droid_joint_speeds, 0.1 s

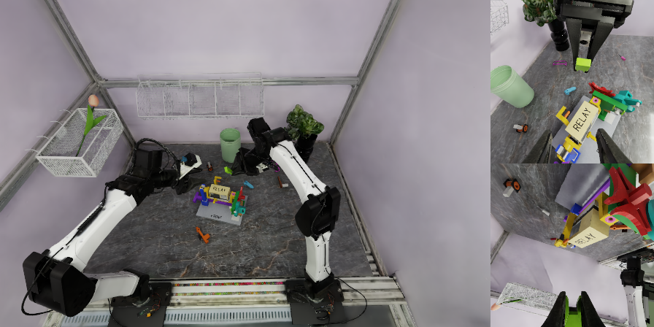R joints 25 115 121 -75 -37 104, 361 -24 246, 2 67 -74, -95 -23 -23, 18. L joints -17 75 67 -29 37 37, 324 96 272, 41 -78 -48, -91 -37 -18, 42. Camera -117 -55 878, 63 -1 -77, -2 -100 0

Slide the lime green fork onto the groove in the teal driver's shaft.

[-0.01, -0.06, -0.13, 0.12, -0.08, 0.06, 1.00, -0.12, 0.19, 0.23, -0.04, 0.05, 0.08, 0.53]
